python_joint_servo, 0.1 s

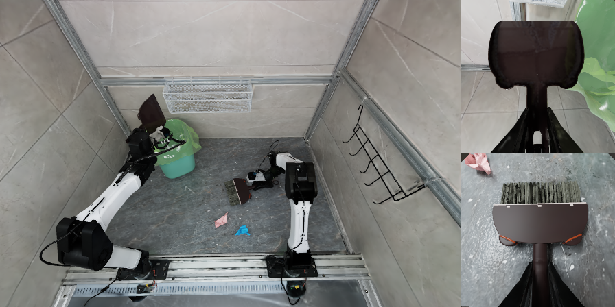R joints 2 131 91 -61 -39 -106, 382 -193 14, -15 62 -77, 97 24 0, 22. L joints -10 83 68 7 -41 80, 453 335 356, 85 51 -10, -5 -12 -99, 29. Camera -121 -51 902, 64 -1 -77, -1 -100 0
right.servo_j([0.027, 2.280, 1.596, -1.070, -0.673, -1.855])
right.gripper.move(0.022)
left.servo_j([-0.181, 1.445, 1.183, 0.128, -0.719, 1.400])
left.gripper.move(0.029)

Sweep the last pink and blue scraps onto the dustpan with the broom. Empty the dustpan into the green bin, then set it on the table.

right.servo_j([0.027, 2.281, 1.594, -1.068, -0.663, -1.856])
right.gripper.move(0.000)
left.servo_j([-0.181, 1.450, 1.179, 0.168, -0.709, 1.386])
left.gripper.move(0.000)
